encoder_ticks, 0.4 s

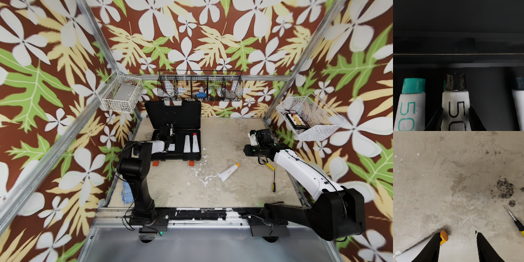R joints 7 78 55 -38 1 7, 329 -260 135, 48 5 -87, 2 -100 -5, 43. L joints -7 114 61 10 -1 -7, 497 243 46, 72 -9 -69, -4 -100 8, 29. Camera -45 63 797, 63 0 -78, 0 -100 0
2133,2933,2674,1621,2058,2124,43,1970,3349,2747,2160,2041,1965,29

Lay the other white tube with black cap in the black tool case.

2132,2933,2674,1621,2058,2124,44,1974,3382,2720,2226,2042,1968,24
